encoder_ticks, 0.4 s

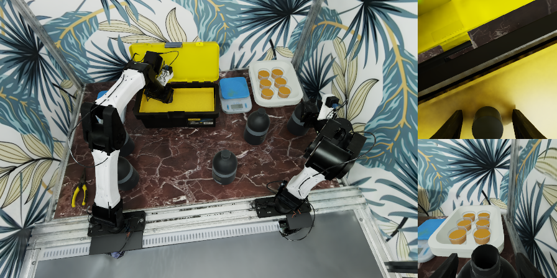R joints -47 89 20 71 -47 3, 332 -471 178, 100 2 -1, 2 -100 -3, 62. L joints -21 128 119 -59 3 8, 487 114 117, 31 -18 -94, -49 -87 0, 54. Camera -181 -28 852, 51 -4 -86, -10 -99 -2
1514,3058,2275,2854,1508,2087,62,1811,3504,3398,1376,2085,2141,54

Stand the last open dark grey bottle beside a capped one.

1517,3058,2282,2864,1505,2082,61,1810,3496,3390,1381,2084,2140,55
